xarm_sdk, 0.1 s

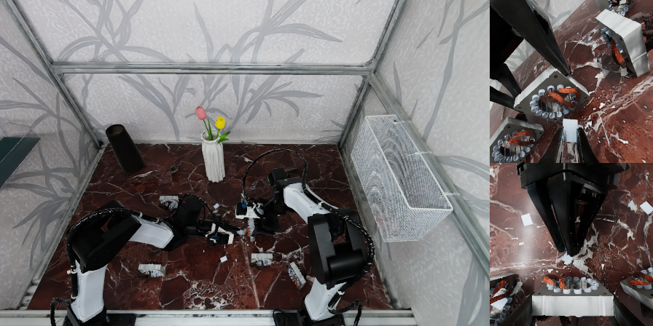R 288 -147 76, -5 54 -84, 100 9 0, 67. L 277 -85 46, 7 -92 -38, -78 18 -59, 14. Camera -102 -110 867, 64 -1 -76, 0 -100 1
right.set_servo_cartesian([288.2, -146.6, 75.7, -179.7, -32.9, 94.9])
right.set_gripper_position(608)
left.set_servo_cartesian([277.4, -84.9, 46.1, -122.5, -45.4, -151.4])
left.set_gripper_position(124)

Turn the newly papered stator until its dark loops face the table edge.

right.set_servo_cartesian([288.0, -146.6, 75.7, -179.7, -32.9, 94.9])
right.set_gripper_position(516)
left.set_servo_cartesian([282.1, -87.3, 54.1, -119.3, -44.3, -153.2])
left.set_gripper_position(114)
